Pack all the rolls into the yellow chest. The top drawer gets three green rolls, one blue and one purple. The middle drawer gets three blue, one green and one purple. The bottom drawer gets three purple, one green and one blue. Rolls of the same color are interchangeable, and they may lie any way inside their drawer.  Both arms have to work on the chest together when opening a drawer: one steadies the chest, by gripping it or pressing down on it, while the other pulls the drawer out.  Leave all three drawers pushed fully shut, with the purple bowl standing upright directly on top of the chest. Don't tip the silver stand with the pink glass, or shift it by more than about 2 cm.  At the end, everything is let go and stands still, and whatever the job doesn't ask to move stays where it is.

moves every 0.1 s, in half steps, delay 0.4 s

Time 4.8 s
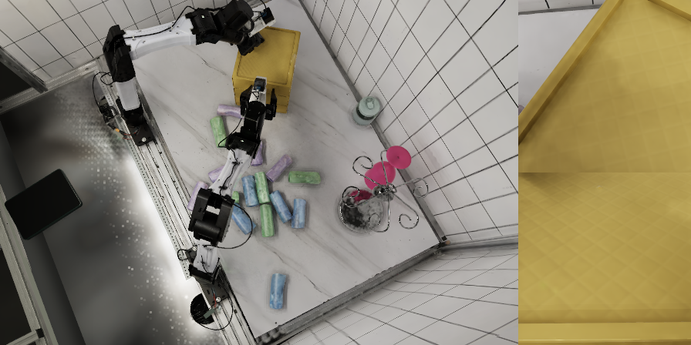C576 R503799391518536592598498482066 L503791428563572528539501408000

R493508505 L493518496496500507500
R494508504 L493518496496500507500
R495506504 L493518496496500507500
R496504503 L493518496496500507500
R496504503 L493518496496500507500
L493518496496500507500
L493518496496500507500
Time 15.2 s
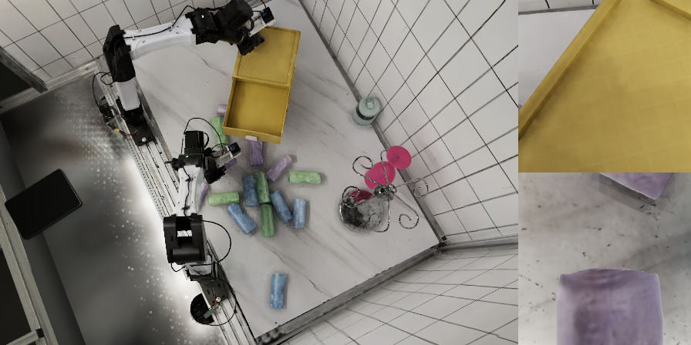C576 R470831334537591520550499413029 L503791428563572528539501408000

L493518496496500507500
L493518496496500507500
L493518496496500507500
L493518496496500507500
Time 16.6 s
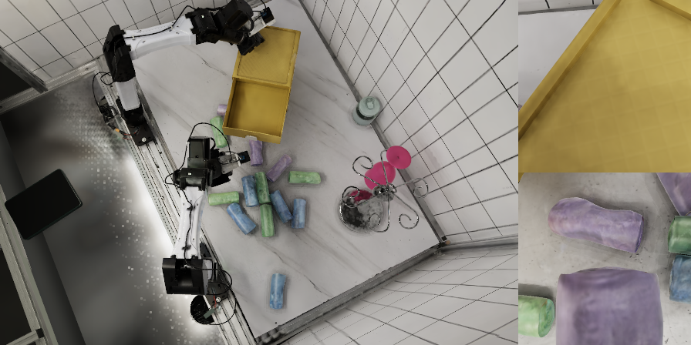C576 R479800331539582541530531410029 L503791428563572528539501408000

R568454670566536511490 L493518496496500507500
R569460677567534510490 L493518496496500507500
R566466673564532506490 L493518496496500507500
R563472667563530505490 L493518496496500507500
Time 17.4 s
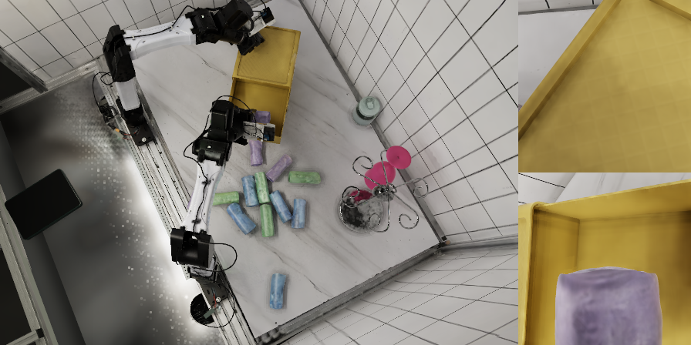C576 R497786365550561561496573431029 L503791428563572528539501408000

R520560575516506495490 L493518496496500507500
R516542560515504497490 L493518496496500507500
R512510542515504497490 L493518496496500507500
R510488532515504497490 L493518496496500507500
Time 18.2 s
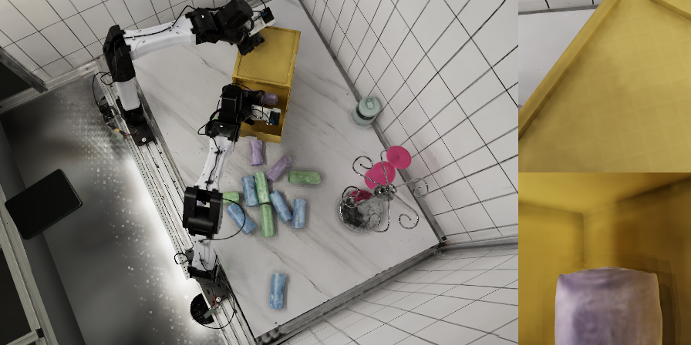C576 R503804386553554565490581442029 L503791428563572528539501408000

R506498519508502497490 L493518496496500507500
R503498511 L493518496496500507500
R501494507 L493518496496500507500
R500494504 L493518496496500507500
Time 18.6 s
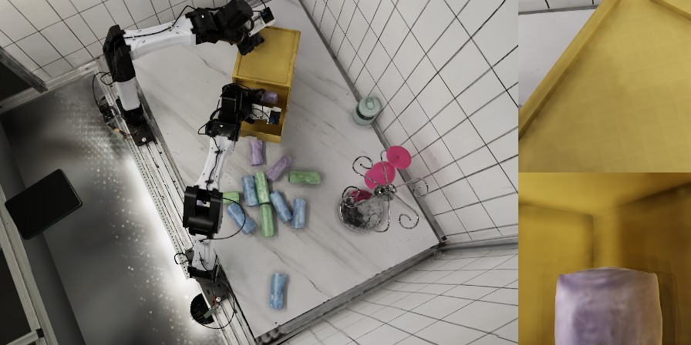C576 R503803388555552566490582444029 L503791428563572528539501408000

L493518496496500507500
L493518496496500507500
R499504497 L493518496496500507500
R499504497 L494518495496500507500
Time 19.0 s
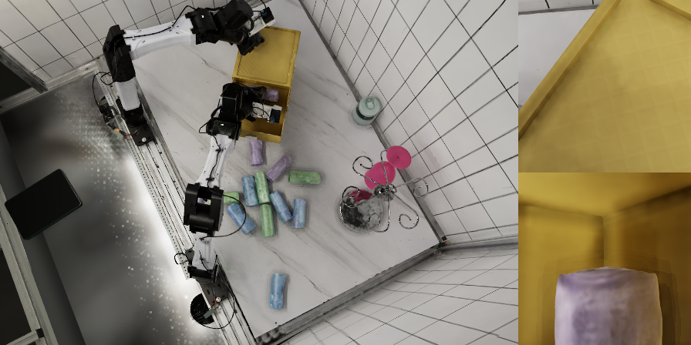C576 R504803389555549567491584446029 L503791428563572528539501408000

R498504499 L493518496496500507500
R498504499 L493518496496500507500
R499504497 L493518496496500507500
R499504497 L493518496496500507500
R498504499 L493518496496500507500
R498504499 L493518496496500507500
R499504497497500501519 L493518496496500507500
R501504498497500501519 L493518496496500507500
R501504498497500501515 L493518496496500507500
R498504499 L493518496496500507500
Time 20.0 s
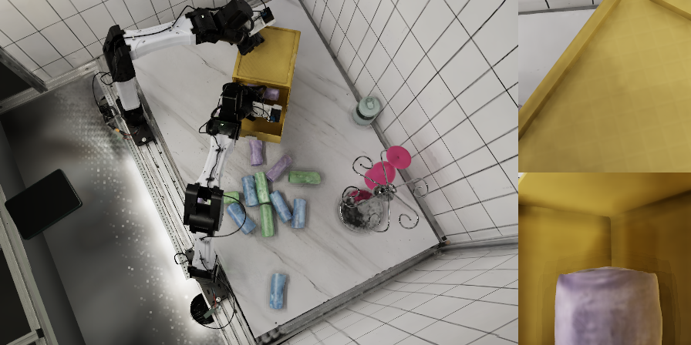C576 R504802389556549567491584447029 L503791428563572528539501408000

R498506499 L493518496496500507500
R498506499 L493518496496500507500
R495458470 L493518496496500507500
R488410444 L493518496496500507500
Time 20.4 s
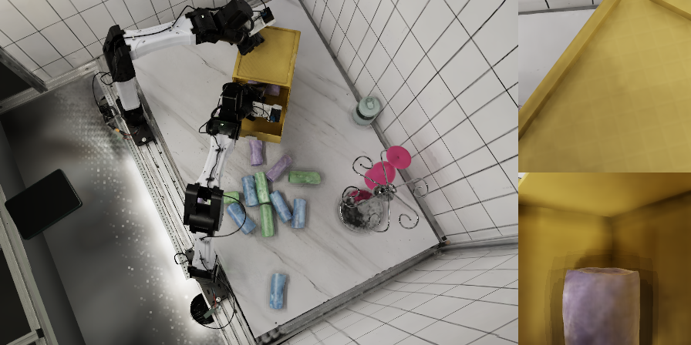C576 R504802389556549567491584447047 L503791428563572528539501408000

R484366418 L493518496496500507500
R481324405 L493518496496500507500
R445342398490478484500 L493518496496500507500
R406390394471458469500 L493518496496500507500
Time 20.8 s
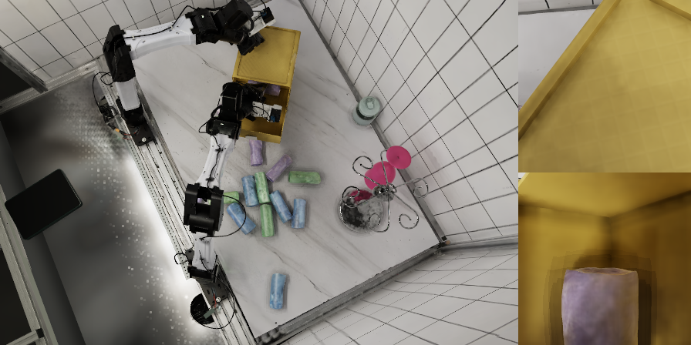C576 R504802388555550566490583445047 L503791428563572528539501408000

R372454390447438455500 L493518496496500507500
R351500392431426447500 L493518496496500507500
R353522391426424442515 L493518496496500507500
R361526389427424440515 L493518496496500507500
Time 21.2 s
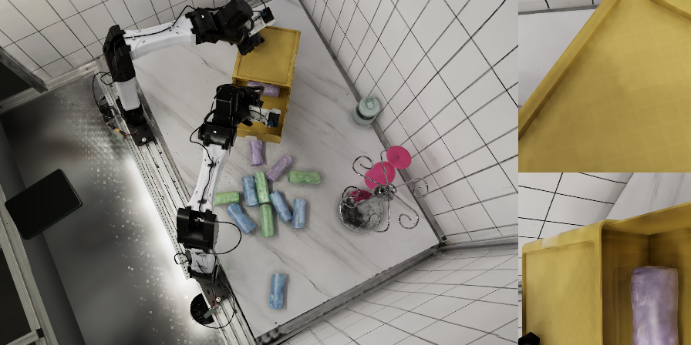C576 R500780376555550567494582443047 L503791428563572528539501408000

R380540392427422436508 L493518496496500507500
R397552398427418431500 L493518496496500507500
R430582417430414431500 L493518496496500507500
R453602433434408432500 L493518496496500507500
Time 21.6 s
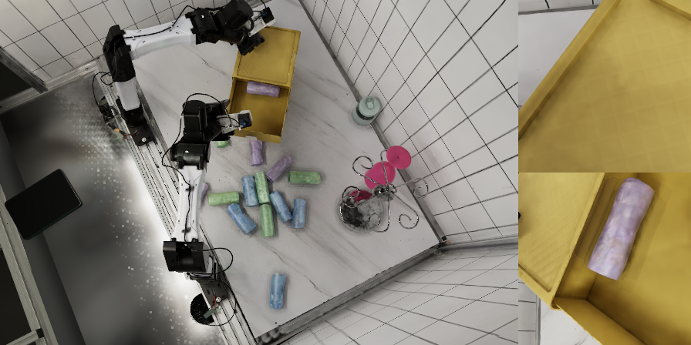C576 R476777361542559569534560428058 L503791428563572528539501408000

R479628458442408439500 L493518496496500507500
R488638480450408448500 L493518496496500507500
R494628517455402452500 L493518496496500507500
R498614548458396454500 L493518496496500507500
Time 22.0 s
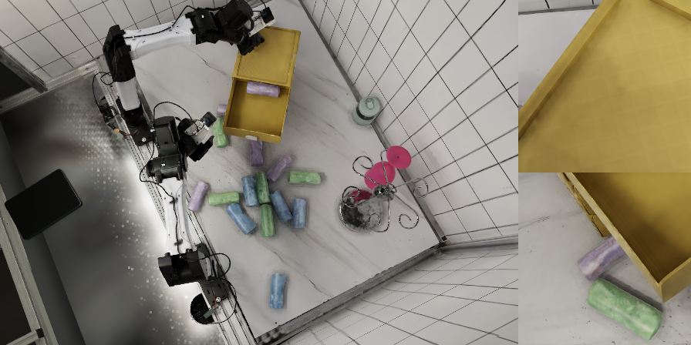C576 R459786349534571562576518438061 L503791428563572528539501408000

R505602588465402462500 L493518496496500507500
R510600604470410467500 L493518496496500507500
R505564590485436481500 L493518496496500507500
R499526572500458491500 L494518495496500507500
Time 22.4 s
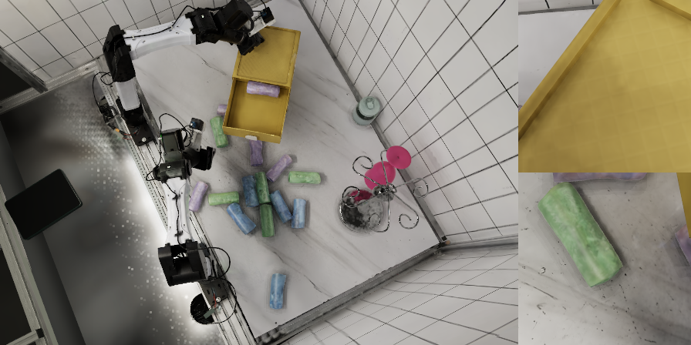C576 R458810344530582550595479477061 L503791428563572528539501408000

R492494538508474497500 L493518496496500507500
R492482525511484501500 L493518496496500507500
R495484518508490502500 L493518496496500507500
R495486513508494502500 L493518496496500507500
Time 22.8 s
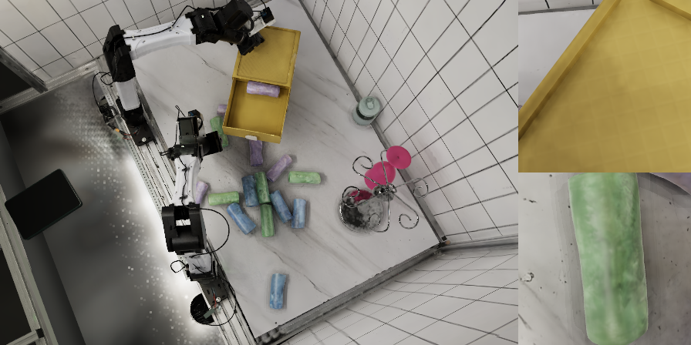C576 R461829357524587542591465520061 L503791428563572528539501408000

R496486512505496503500 L493518496496500507500
R497488510505498503500 L493518496496500507500
R498488508505498503500 L493518496496500507500
R499492506 L493518496496500507500
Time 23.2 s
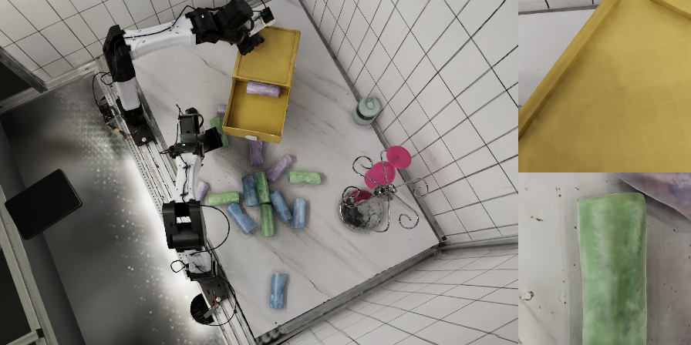C576 R460829359524586545590463525061 L503791428563572528539501408000

R500492504 L493518496496500507500
R499494502 L493518496496500507500
R498494499 L493518496496500507500
R500494500 L493518496496500507500
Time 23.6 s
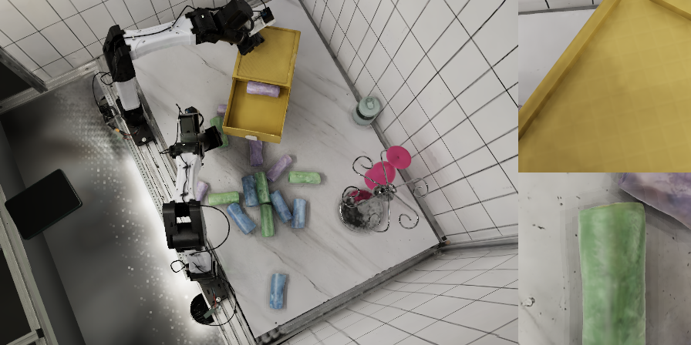C576 R460828360522586546590463525061 L503791428563572528539501408000

R500494500 L493518496496500507500
R500496500 L493518496496500507500
R500496500 L493518496496500507500
R500494500 L493518496496500507500
R500496500 L493518496496500507500
R500496500 L493518496496500507500
R500496500 L493518496496500507500
R500496500 L493518496496500507500
L493518496496500507500
L493518496496500507500
L493518496496500507500
L493518496496500507500
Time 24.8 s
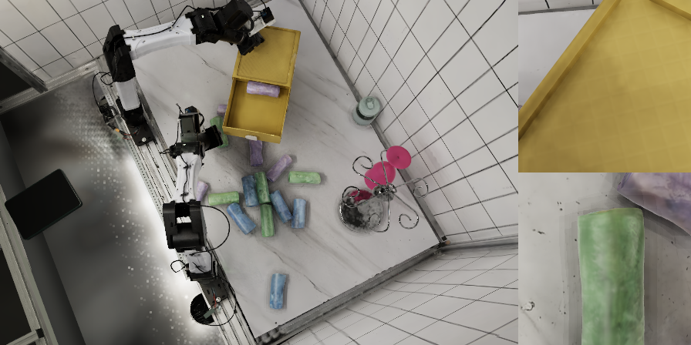C576 R460828360522586547590463525061 L503791428563572528539501408000

L493518496496500507500
R507526513500498500500 L494518495496500507500
R516552526500496500500 L493518496496500507500
R520570535500494500500 L493518496496500507500
R521598538496496500500 L493518496496500507500
R518612539493496501500 L493518496496500507500
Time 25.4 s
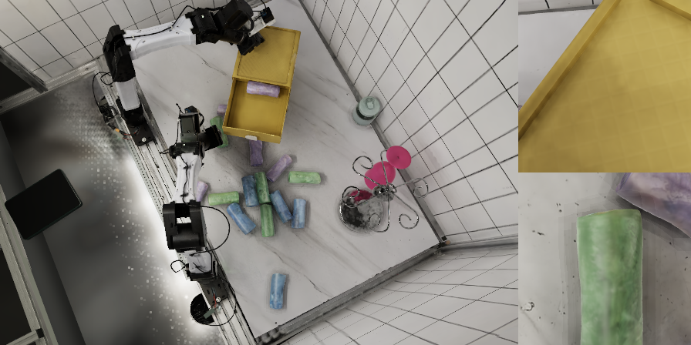C576 R460827360522585547590463525061 L503791428563572528539501408000

R509588527496496500500 L493518496496500507500
R505570525 L493518496496500507500
R505556525 L493518496496500507500
R504558518 L493518496496500507500
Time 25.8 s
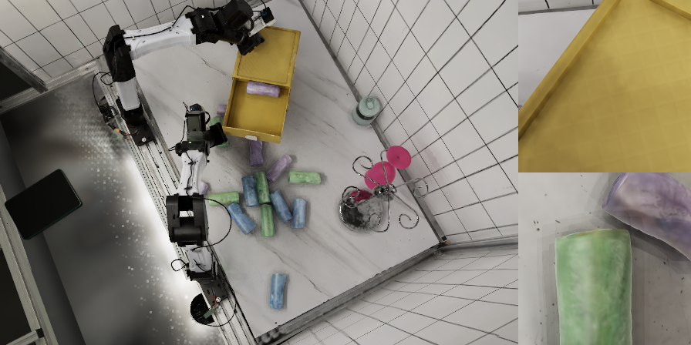C576 R463834365522584549589463525061 L503791428563572528539501408000

R503566508 L493518496496500507500
R502556501493500501460 L493518496496500507500
R500546496493500501460 L493518496496500507500
R499544493493500501471 L493518496496500507500
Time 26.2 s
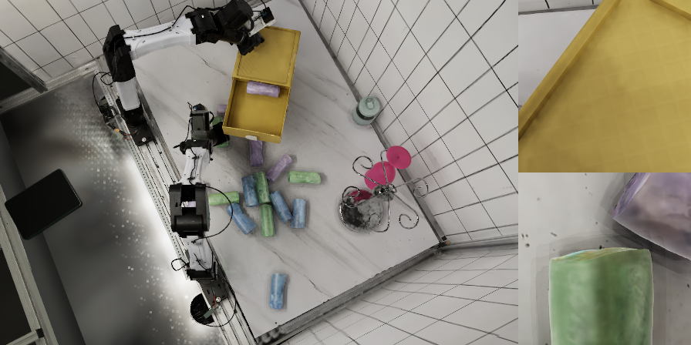C576 R464841369521584550589462526061 L503791428563572528539501408000

R499542493493500501482 L493518496496500507500
R500542491493500501482 L493518496496500507500
R500542491491500500482 L493518496496500507500
R493504474490500502490 L493518496496500507500
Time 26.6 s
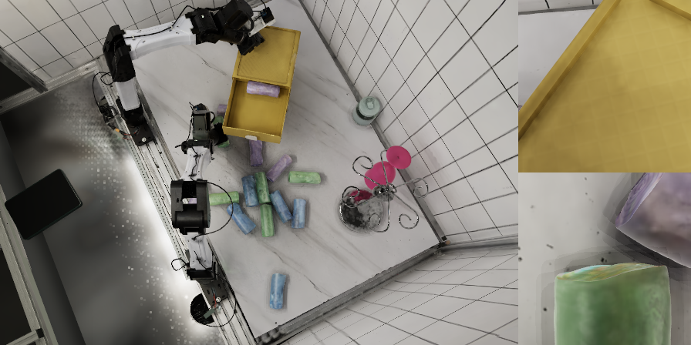C576 R465844370521584551589462525033 L503791428563572528539501408000

R485466454488500501490 L493518496496500507500
R478430437488500501490 L493518496496500507500
R476394425490500502490 L493518496496500507500
R477404443 L493518496496500507500
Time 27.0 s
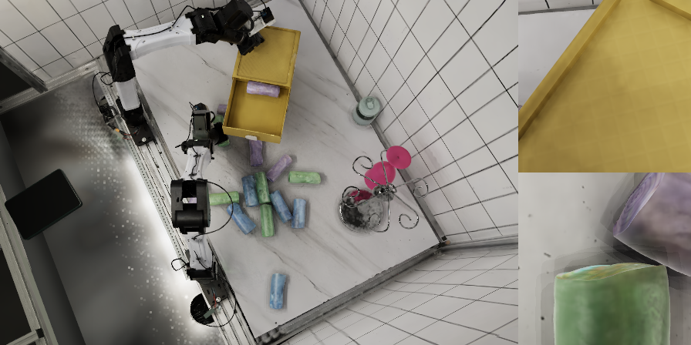C576 R465844371521583552589462525033 L503791428563572528539501408000

R482432466 L494518495496500507500
R489472477 L493518496496500507500
R494492481 L493518496496500507500
R493488487 L493518496496500507500
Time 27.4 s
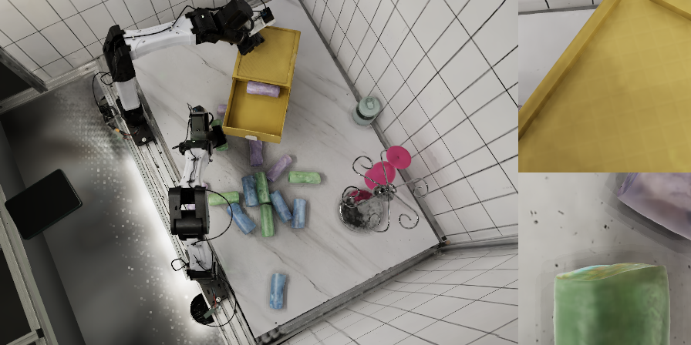C576 R463836365521585548589463527033 L503791428563572528539501408000

R494486490 L493518496496500507500
R493486492 L493518496496500507500
R496484495 L493518496496500507500
R496484498 L493518496496500507500
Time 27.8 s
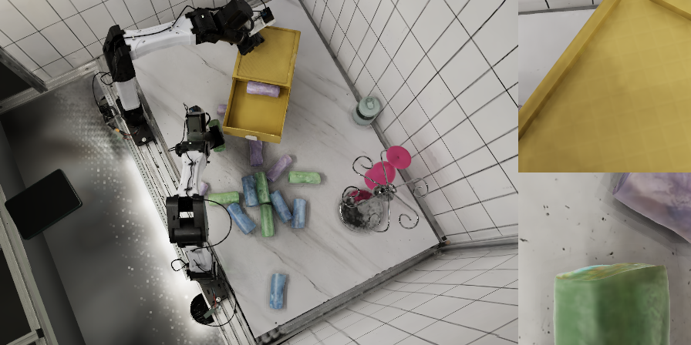C576 R463832363520586547589464527033 L503791428563572528539501408000

R500488500 L493518496496500507500
R500496500 L493518496496500507500
L493518496496500507500
L493518496496500507500
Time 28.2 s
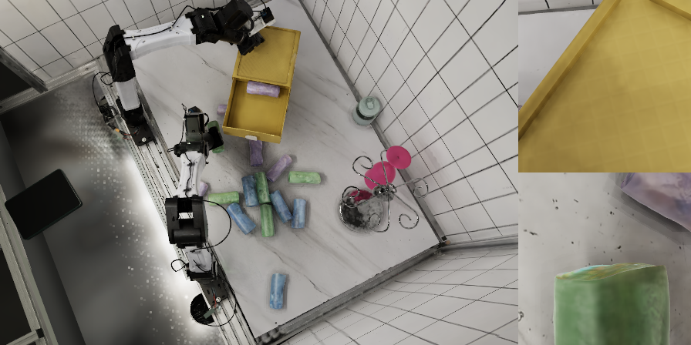C576 R461831362520586547589464527033 L503791428563572528539501408000

L493518496496500507500
L493518496496500507500
L493518496496500507500
R494460468504508497490 L493518496496500507500
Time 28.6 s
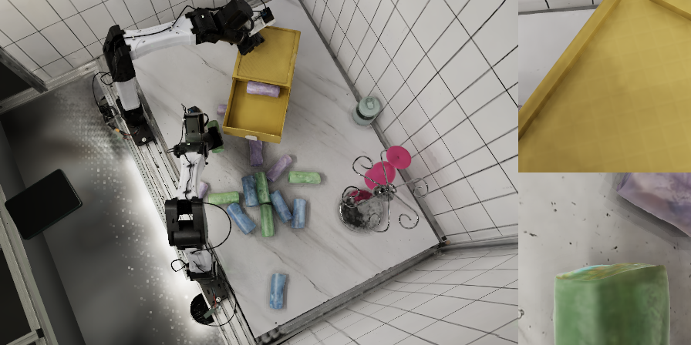C576 R461830361520586547589464527033 L503791428563572528539501408000

R488422431506516496490 L493518496496500507500
R487372424509522496490 L493518496496500507500
R495340439512526495490 L493518496496500507500
R511336465508530493490 L493518496496500507500
R522342480504532493490 L494518495496500507500
R550358494500534491490 L494518495496500507500
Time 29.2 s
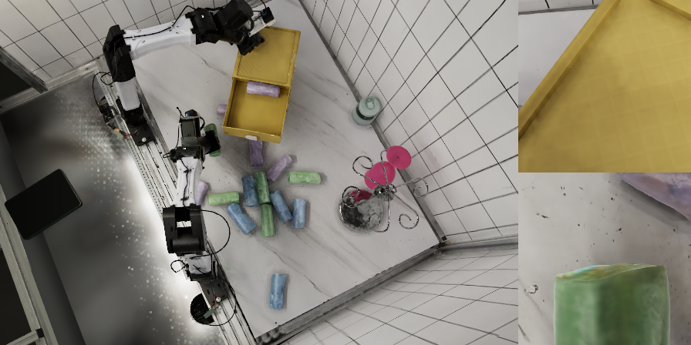C576 R458821354522584549590463523033 L503791428563572528539501408000

R577374503497536492490 L493518496496500507500
R613422524494534490490 L493518496496500507500
R646468539489536490490 L493518496496500507500
R664508548487532491490 L493518496496500507500
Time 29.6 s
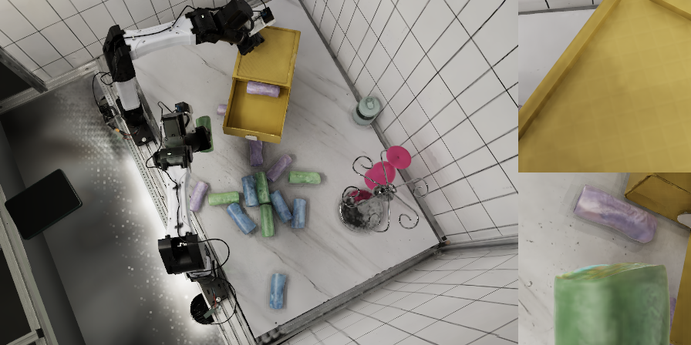C576 R458794353528579555592461509033 L503791428563572528539501408000

R661520558489526490490 L493518496496500507500
R656522564494520490490 L493518496496500507500
R653518569497518492490 L493518496496500507500
R620552550485510499490 L493518496496500507500
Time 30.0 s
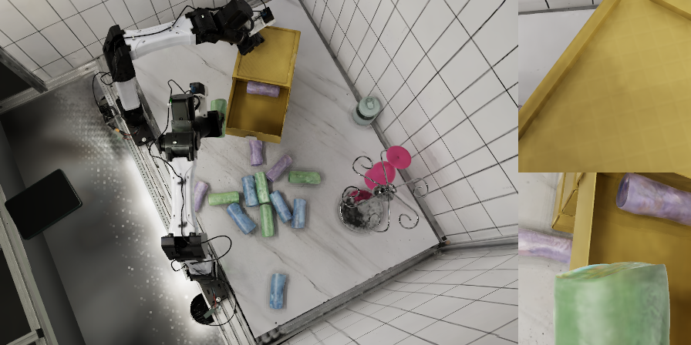C576 R474776358539575553591460490033 L503791428563572528539501408000

R588590525468504506490 L493518496496500507500
R551632497450498515490 L493518496496500507500
R533648483443496518490 L493518496496500507500
R523628478456494516490 L493518496496500507500
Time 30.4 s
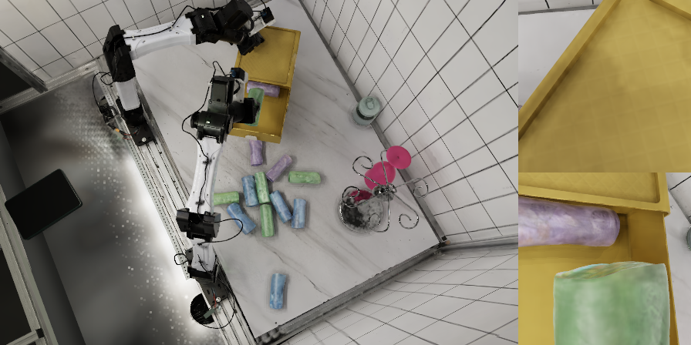C576 R499777368549574547587457477033 L503791428563572528539501408000

R520600474469496511490 L493518496496500507500
R516556481484498505490 L493518496496500507500
R514516494 L493518496496500507500
R510494498 L492518498498500508500
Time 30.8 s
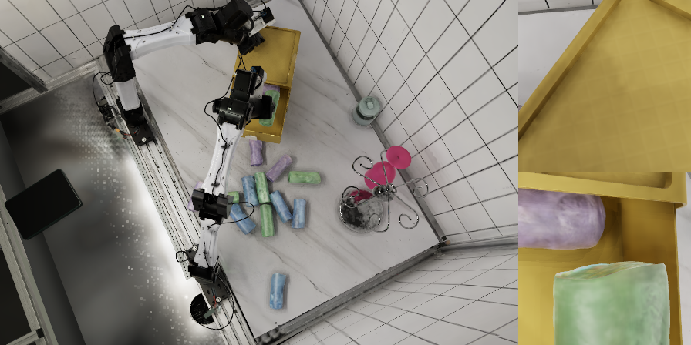C576 R508792371546583532589458483033 L503791428563572528539501408000

R511496497 L492518498498500508500
R509496496 L492518498498500508500
R509496496 L492518498498500508500
R509496496 L492518498498500508500
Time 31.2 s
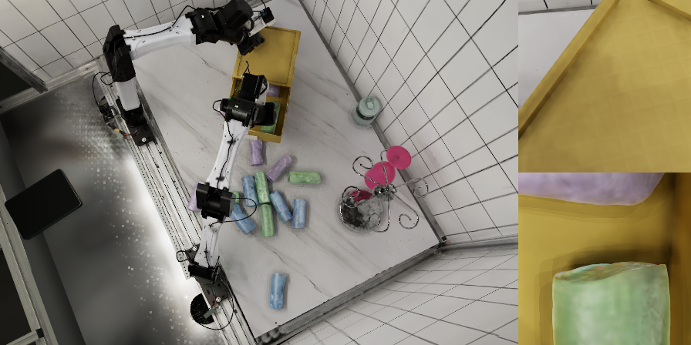C576 R509803368542587523591459488032 L503791428564572527539501408000

R509496496 L492518498498500508500
R506496496 L492518498498500508500
R501496498 L492518498498500508500
R497496501 L492518498498500508500
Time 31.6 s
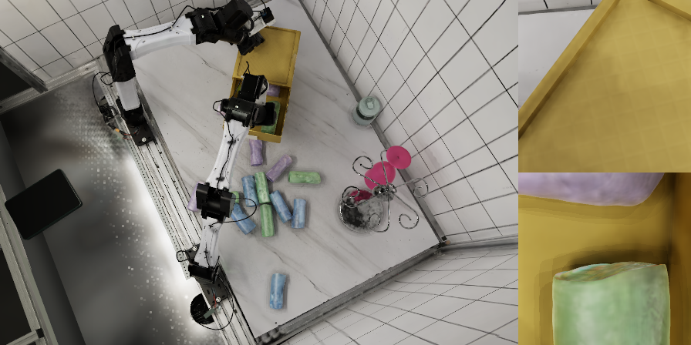C576 R509803368542587524591459488032 L503791428564572527539501408000

R497498501 L492518498498500508500
L492518498498500508500
L492518498498500508500
R497498501500500500516 L492518498498500508500
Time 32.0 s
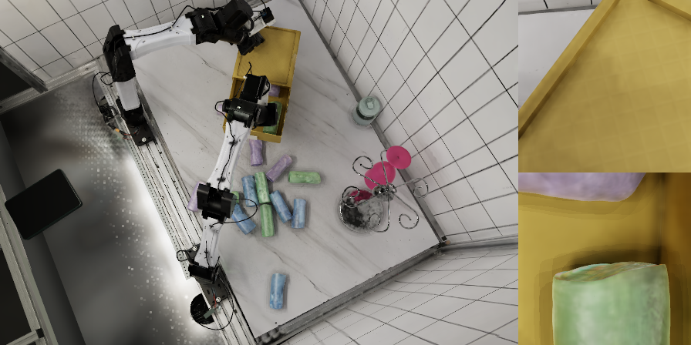C576 R511803367542587524591459488032 L503791428564572527539501408000

R497498501500500500516 L492518498498500508500
R497498501500498500512 L492518498498500508500
L492518498498500508500
L492518498498500508500
L492518498498500508500
R488450505514500494500 L492518498498500508500
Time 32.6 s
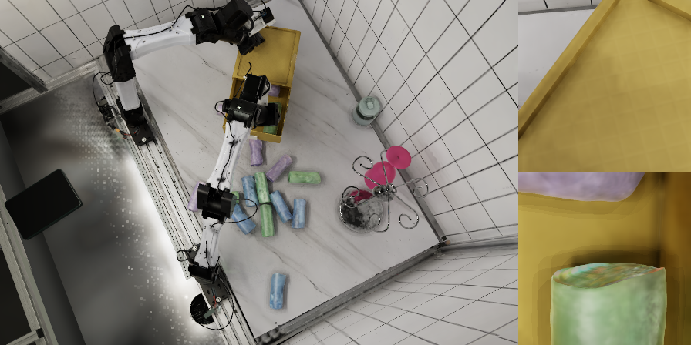C576 R511803367542587524591459488046 L503791428564572527539501408000

R474402511530500490500 L492518498498500508500
R464358509541500485500 L492518498498500508500
R455340509549500483500 L492518498498500508500
R454404458517488493500 L492518498498500508500
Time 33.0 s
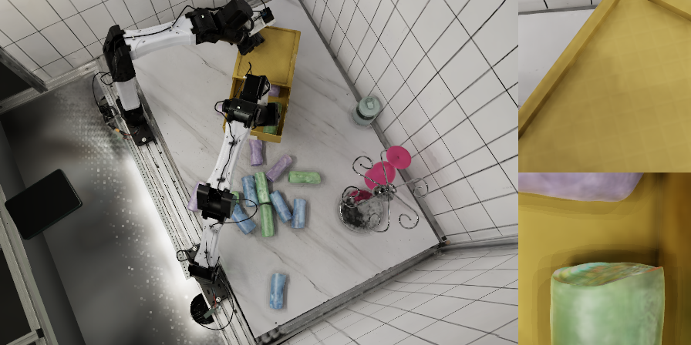C576 R511802367542587524591459489047 L503791428564572527539501408000

R462476411485478503500 L492518498498500508500
R470540375453466512517 L492518498498500508500
R468568360438456516517 L492518498498500508500
R470580357449452521509 L492518498498500508500
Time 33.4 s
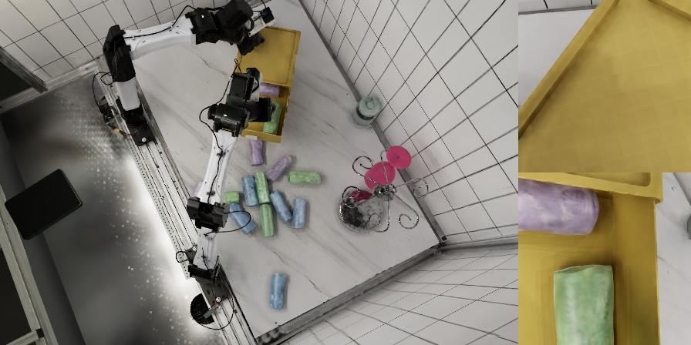C576 R503777366547577544588456483047 L503791428564572527539501408000

R466586355465450525500 L492518498498500508500
R466588359481452528500 L492518498498500508500
R470578379497454528500 L492518498498500508500
R472580396506454528500 L492518498498500508500
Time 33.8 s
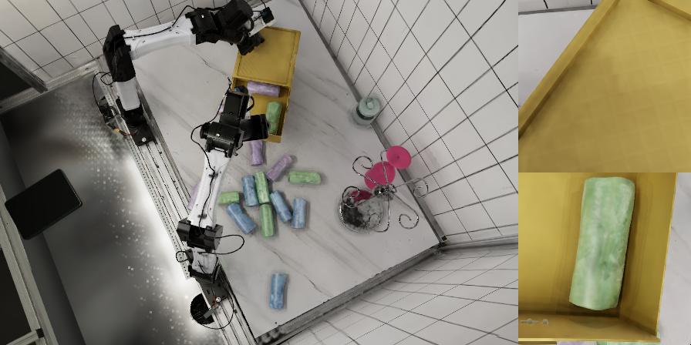C576 R499780348538586535591459503063 L503791428564572527539501408000

R473588403508454529500 L492518498498500508500
R472594405507452530500 L492518498498500508500
R470592404509450531500 L492518498498500508500
R468592400508448533500 L492518498498500508500
